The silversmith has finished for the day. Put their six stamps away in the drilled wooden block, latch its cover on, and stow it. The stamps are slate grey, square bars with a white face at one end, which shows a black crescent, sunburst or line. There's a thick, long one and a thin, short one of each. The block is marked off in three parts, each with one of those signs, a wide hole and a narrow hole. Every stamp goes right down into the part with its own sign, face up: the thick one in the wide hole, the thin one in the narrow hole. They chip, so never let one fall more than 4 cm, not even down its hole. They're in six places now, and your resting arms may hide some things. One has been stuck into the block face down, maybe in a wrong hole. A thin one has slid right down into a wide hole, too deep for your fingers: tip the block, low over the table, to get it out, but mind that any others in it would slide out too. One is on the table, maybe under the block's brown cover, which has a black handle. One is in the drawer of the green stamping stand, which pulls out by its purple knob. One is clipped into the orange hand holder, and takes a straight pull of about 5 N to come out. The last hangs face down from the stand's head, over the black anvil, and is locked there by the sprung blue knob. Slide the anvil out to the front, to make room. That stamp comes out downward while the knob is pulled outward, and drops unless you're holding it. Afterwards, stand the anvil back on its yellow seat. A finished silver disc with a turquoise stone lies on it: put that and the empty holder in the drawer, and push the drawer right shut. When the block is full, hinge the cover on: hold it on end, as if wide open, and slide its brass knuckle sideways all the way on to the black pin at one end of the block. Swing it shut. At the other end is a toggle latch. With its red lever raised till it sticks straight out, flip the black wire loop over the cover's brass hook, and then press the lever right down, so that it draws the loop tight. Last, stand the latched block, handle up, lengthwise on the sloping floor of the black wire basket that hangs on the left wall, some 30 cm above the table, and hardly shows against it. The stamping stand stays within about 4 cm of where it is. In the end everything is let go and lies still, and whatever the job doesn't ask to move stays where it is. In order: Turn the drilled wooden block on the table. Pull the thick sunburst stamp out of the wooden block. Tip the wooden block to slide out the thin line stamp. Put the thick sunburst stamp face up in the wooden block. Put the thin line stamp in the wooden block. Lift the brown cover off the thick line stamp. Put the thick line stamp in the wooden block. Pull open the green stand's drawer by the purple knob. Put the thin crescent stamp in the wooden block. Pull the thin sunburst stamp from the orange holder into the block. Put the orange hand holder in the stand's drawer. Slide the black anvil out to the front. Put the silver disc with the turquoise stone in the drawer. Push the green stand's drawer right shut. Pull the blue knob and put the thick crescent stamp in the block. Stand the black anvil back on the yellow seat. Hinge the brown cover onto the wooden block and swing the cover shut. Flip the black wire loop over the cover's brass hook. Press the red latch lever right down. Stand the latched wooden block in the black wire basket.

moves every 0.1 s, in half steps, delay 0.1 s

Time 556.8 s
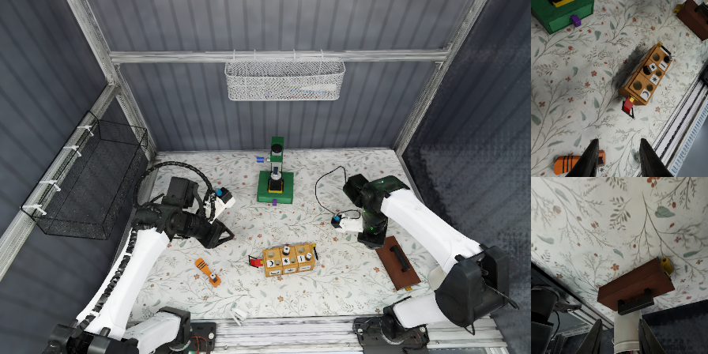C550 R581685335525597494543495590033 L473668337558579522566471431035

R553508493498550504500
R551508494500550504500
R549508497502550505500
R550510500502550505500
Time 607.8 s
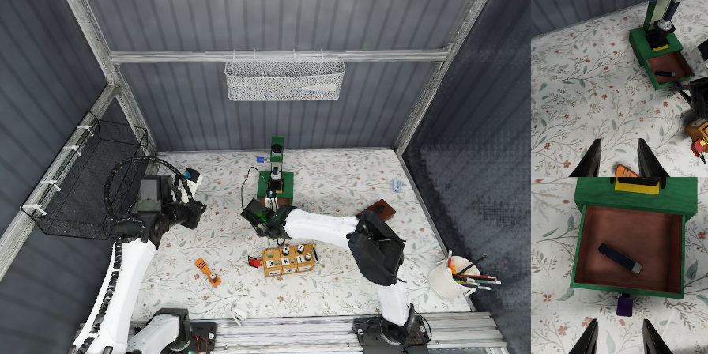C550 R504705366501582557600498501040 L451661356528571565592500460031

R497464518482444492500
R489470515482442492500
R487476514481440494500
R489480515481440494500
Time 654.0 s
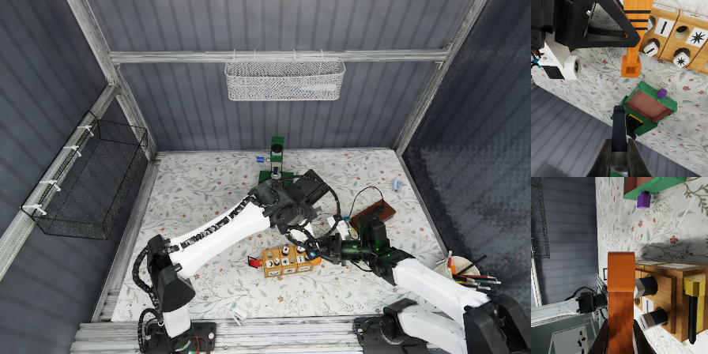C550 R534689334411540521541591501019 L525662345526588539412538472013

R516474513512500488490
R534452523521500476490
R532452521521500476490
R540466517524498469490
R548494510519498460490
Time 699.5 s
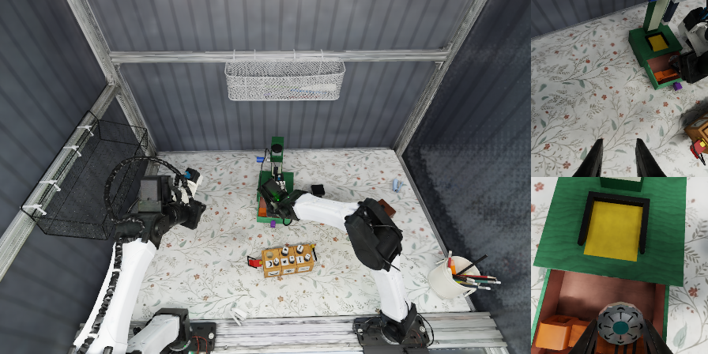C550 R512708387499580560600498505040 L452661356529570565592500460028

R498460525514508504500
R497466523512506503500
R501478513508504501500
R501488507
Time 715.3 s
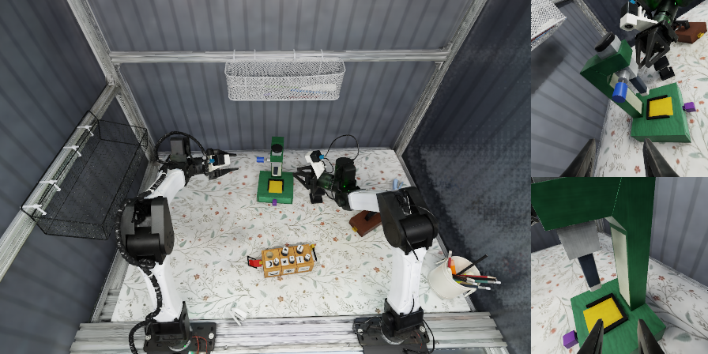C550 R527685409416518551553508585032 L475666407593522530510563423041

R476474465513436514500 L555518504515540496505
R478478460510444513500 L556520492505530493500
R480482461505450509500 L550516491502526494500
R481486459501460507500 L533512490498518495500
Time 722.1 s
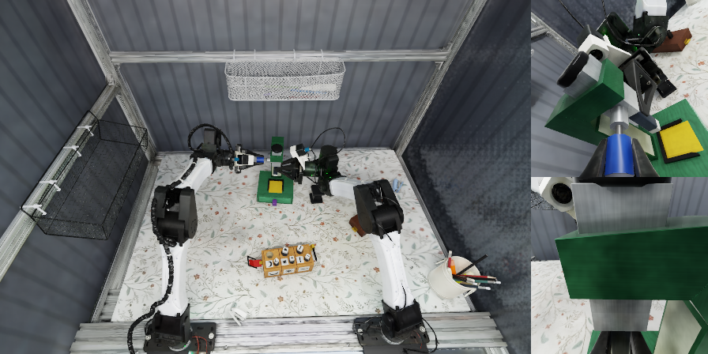C550 R509680409400500508508500600017 L498671412598519509493570429020

L500494500
L500494500
L500496500
L500496500
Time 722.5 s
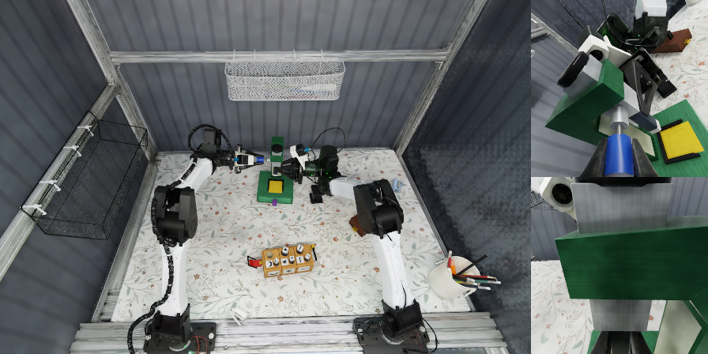C550 R509680409400500508508500600017 L498671412598519509493570429020

L500496500
L500496500
L500496500
L500496500
L500496500
hold
L500496500
L500496500
hold
L487498505501498503500
L476498509501496503500
L468498512499494502500
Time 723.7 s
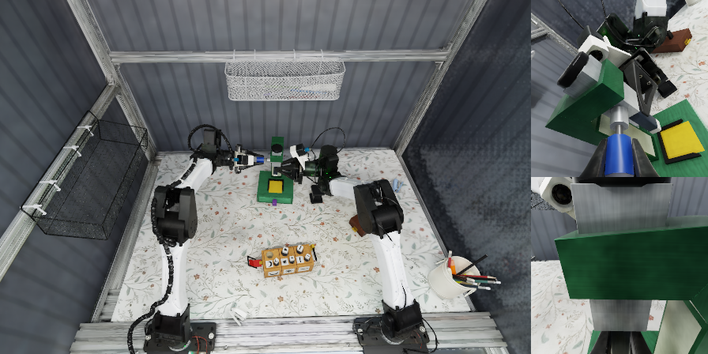C550 R509680409400501508508500600017 L498671412598519509493571430020

L467498512
R500512500 L461500514499494502500
R500526500 L453500517499492502500
R500538500 L456500516499492502500
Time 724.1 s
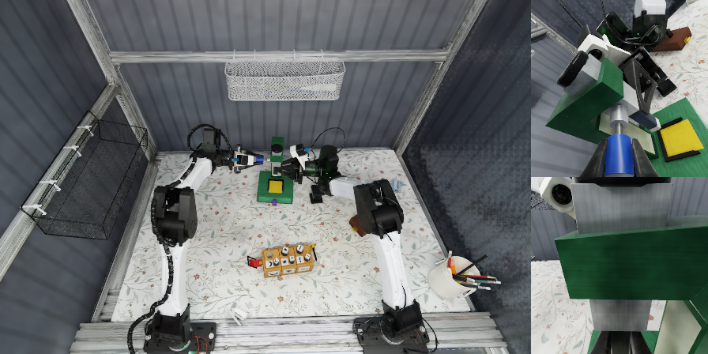C550 R509680409400501508508500600017 L497671412598520510493571430020

R500546500 L461500516500492500500
R498552499 L462500516498492499500
R498552499496500498508 L463500515498494499500
R500558500493500497500 L463500515500494500500
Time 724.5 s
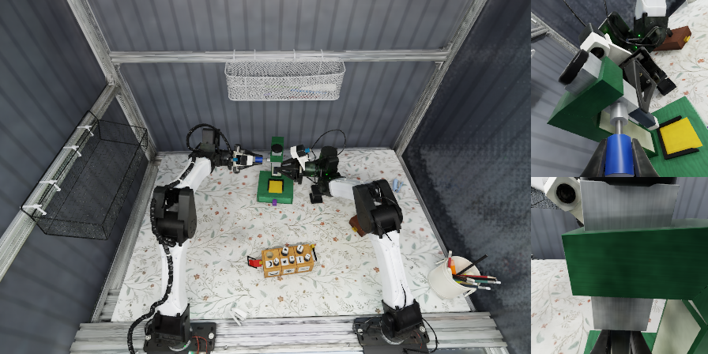C550 R509680409400499508508496600017 L496671412598520510493571430020

R501564498491500496500 L463500515500494500500
R501568498491500496500 L468500514498494499500
R500574500491500496500 L472500514497494501500
R500578500489500495500 L472500514499494502500
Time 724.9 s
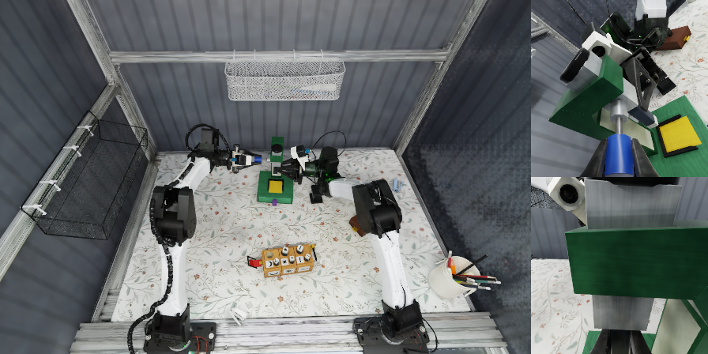C550 R509680409400498508508494600017 L496671412598520510493571430020

R501578498489502495500 L472500514500494500500
R501578498487502494500 L472500514498494499500
R500578500485502494500 L472500514498494499500
R500578500485502494500 L472500514
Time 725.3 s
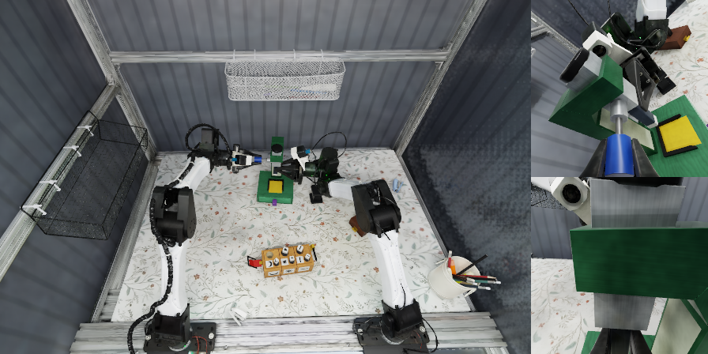C550 R509680409400497507507493599017 L496671412597520510493571430020

R500578500485502494500 L472500514
R500578500485502494500 L472500514
R501576498483502493500 L472500514
R501576498483502493500 L472500514
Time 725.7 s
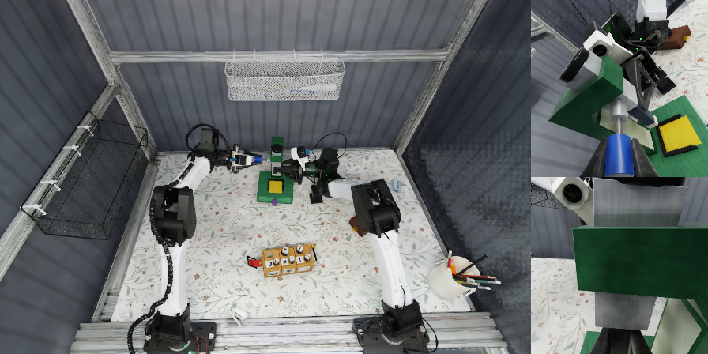C550 R509680409400497507507491599017 L496671412597520510493571430020

R501576498483502493500 L472500514
R501576498483502493500 L472500514
R501576498483502493500 L472500514
R501576498483502493500 L472500514
R501576498482502492500 L472500514
R500500500500500500500 L500500500500500500500
hold
hold
hold
hold
L500500500
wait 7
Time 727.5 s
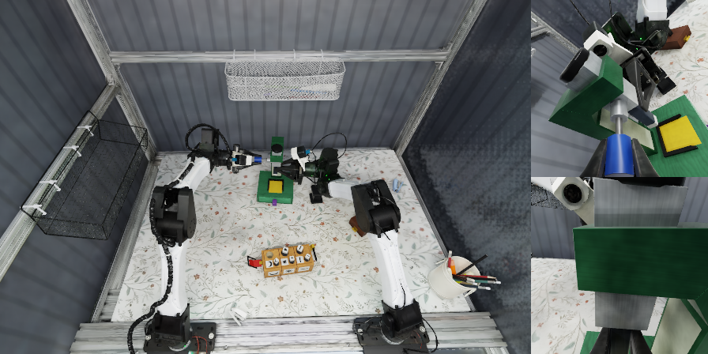C550 R509680409400497507507491599017 L496671412597520510493571430020

hold
hold
R500500500
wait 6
L492500503
L486502507500498500500
L480502511500496500500
L475502513498494499500
R498506499492502503500 L469502517497492501500
R496512498483502504500 L461504520499492502500
R497512497480502502500 L463502519500492500500
R497514497477502499500 L463502519497492501500
R503514497478504495500 L463502519497492501500
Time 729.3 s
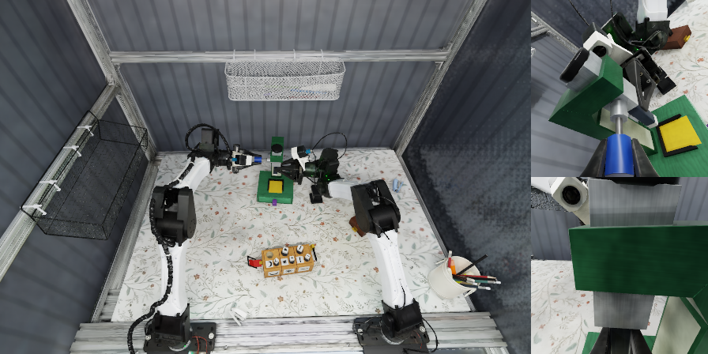C550 R509680409400496507507494600017 L496671412597520510493571430020

R509514500479504489500 L463502519500492500500
R511512500482504486500 L463502519498492499500
R508500501493504486500 L463502519500492500500
R506474502506504492500 L463502519500492500500
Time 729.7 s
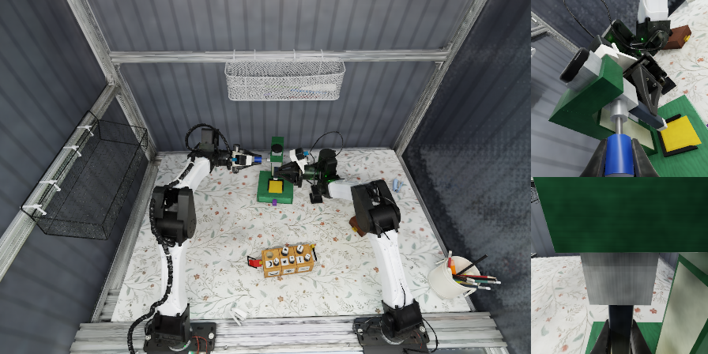C550 R509686409400503507507503600017 L496671412597520510493571430020

R505454504516502498500 L463502519500492500500
R497440501521500507500 L463502519500492500500
R492432499525498513500 L463502519500492500500
R492436499521498516500 L463504519500492500500
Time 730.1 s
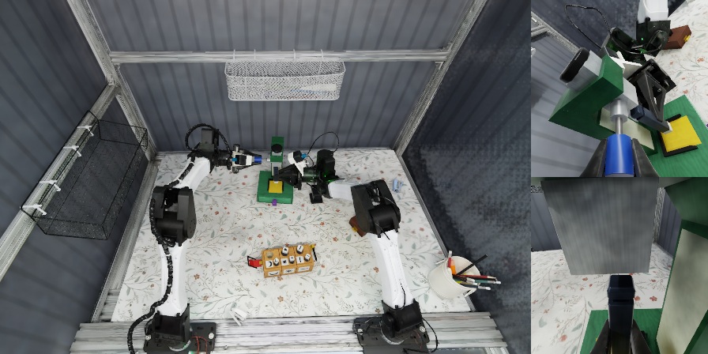C550 R509690410401507509509503600017 L496671412597520510493571430020

R494448498517500516500 L463502519500492500500
R498470499510500513500 L463502519500492500500
R497490497505500509500 L463502519500492500500
R498498495 L463502519500492500500
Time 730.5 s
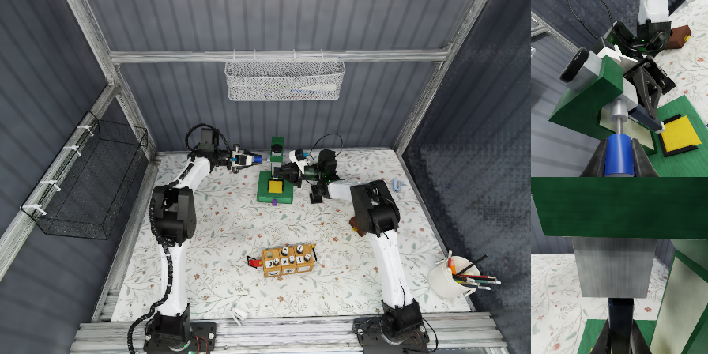C550 R509686410400502510510498600017 L496671412597520510493571430020

R499492493 L463502519500492500500
R499490493501498503500 L463502519500492500500
R499494493 L463502519500492500500
R499498493 L463502519500492500500
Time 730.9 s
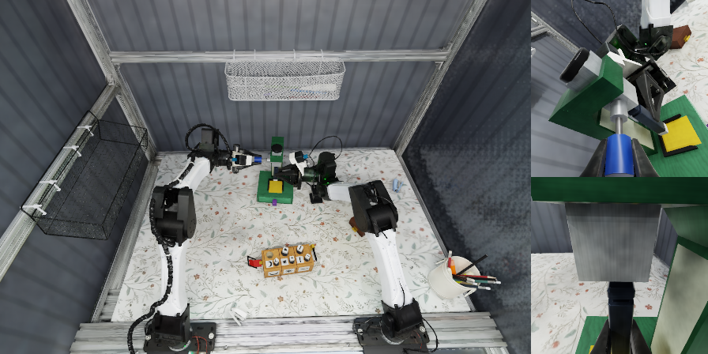C550 R509689410400501510510498600017 L496671412597520510493571430020

R499504493499498502500 L463502519500492500500
R499504493 L463502519500492500500
R499496493 L463502519500492500500
R499490493 L463502519500492500500
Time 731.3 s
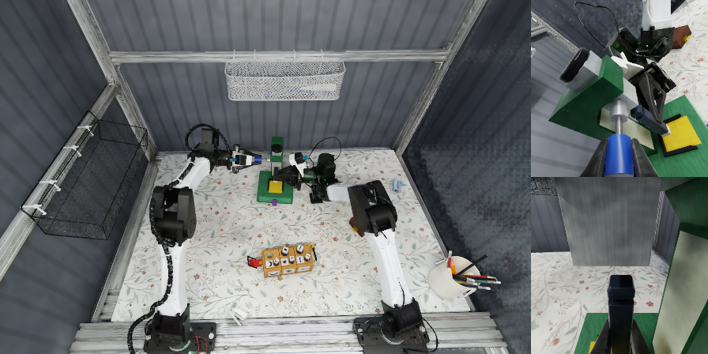C550 R509691410400502510510500600017 L496671412597520510493571430020

R499486493 L463502519500492500500
R500486491 L463502519500492500500
R499486493 L463502519500492500500
R499484493 L463502519500492500500
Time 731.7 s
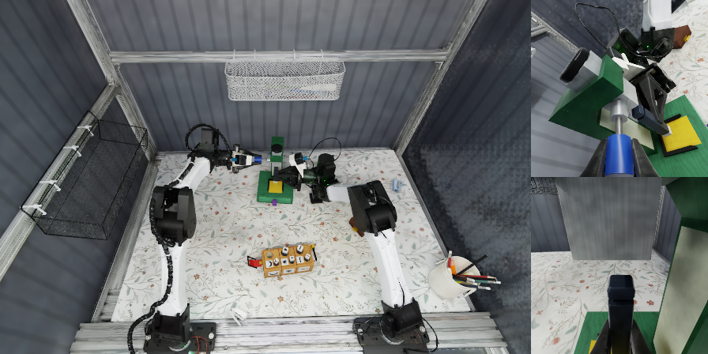C550 R509692410400502510510500600017 L496671412597520510493571430020

R498482495 L463502519500492500500
R499484497 L463502519500492500500
R499486497 L463502519500492500500
R498488499 L463502519500492500500
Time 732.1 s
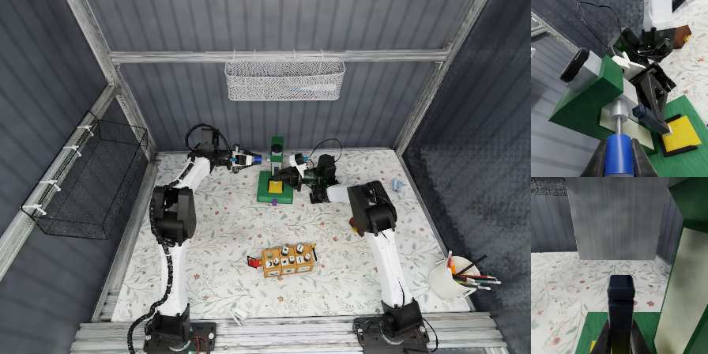C550 R509691410400501510510499600017 L496671412597520510493571430020

R498488499 L463502519500492500500
R498490499 L463502519500492500500
R498490499 L463502519500492500500
R498490499 L463502519500492500500
R500490500 L463502519500492500500
R500492500 L463502519500492500500
R500492500 L463502519500492500500
R500492500 L463502519500492500500
R500492500 L463502519500492500500
R500492500 L463502519500492500500
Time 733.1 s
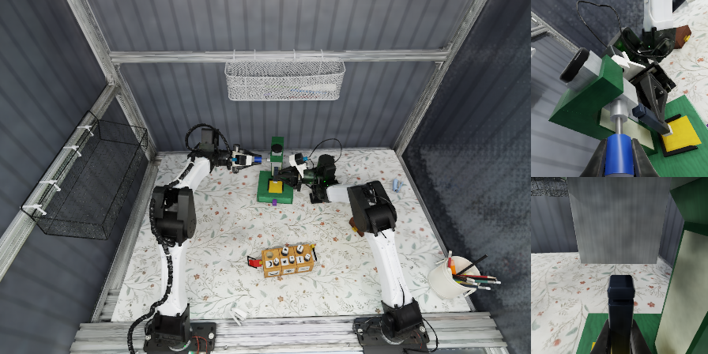C550 R509691409400501509509499600017 L496671412597520510493571430020

R500496500 L463502519500492500500
L463502519500492500500
L463502519500492500500
R500500500 L500500500500500500500
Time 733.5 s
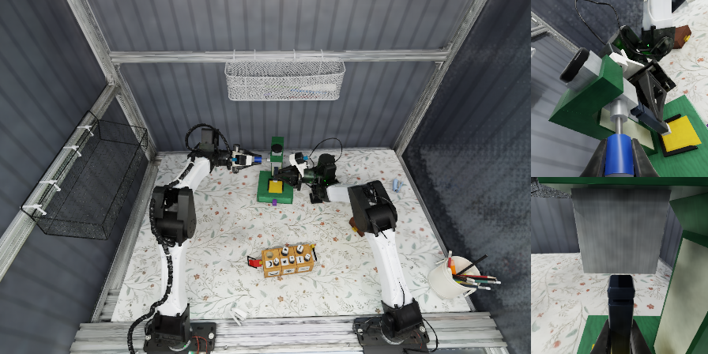C550 R509690409400500509509499600017 L496671412597520510493571430020

hold
hold
hold
hold
L500500500
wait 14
R529492499500500500490 L508500497500502500490
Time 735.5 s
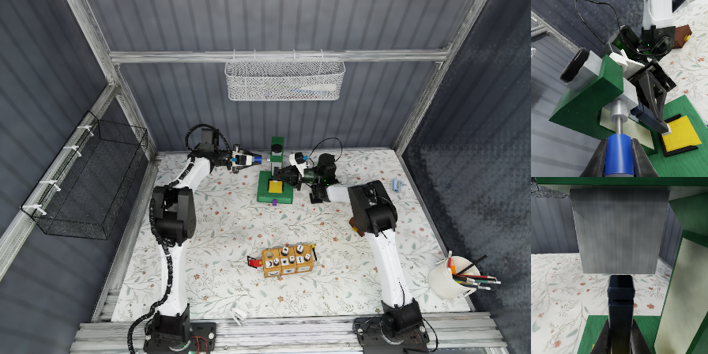C550 R509690409400501509509499600017 L496671412597520511493571430020

R557484499 L515498496499504497490
R580478496 L522498494
R589480491491506500490 L519498495499504497525
R587486481483510504490 L517498496499504497525
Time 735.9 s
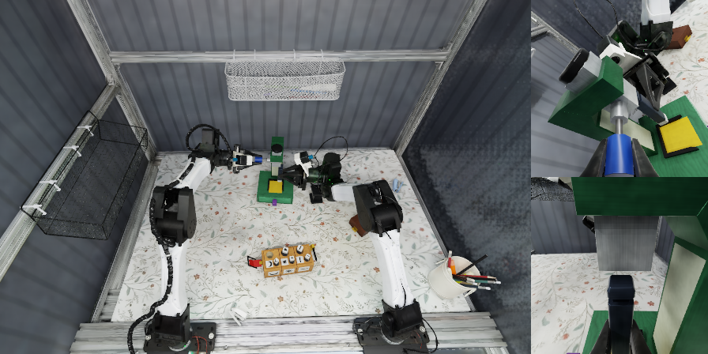C550 R515687408400501509509500600017 L496671412597520511493571430023

R549488462471512507490 L513496495499506497518
R516484453463514510490 L520494489497508497500
R498478454460516511490 L496488483497508497500
R494474463462520512490 L469482482497508497500
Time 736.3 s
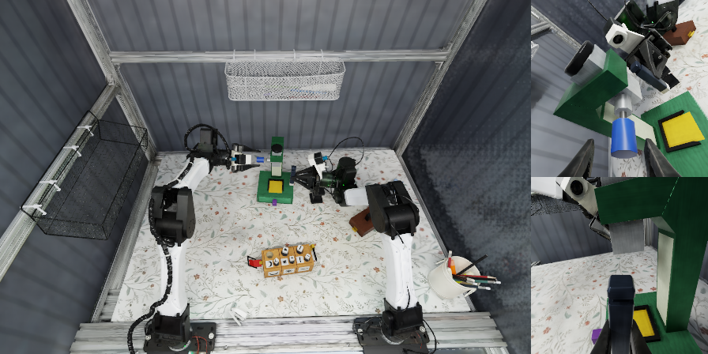C550 R524686403401501515515513598017 L495671413597520513494572430044

R498476480469518511490 L460480481497508497500
R503480482467520512490 L467476451492502488500
R504484480463522510490 L487482418483498479500
R503490482470520509490 L508484416484502478500
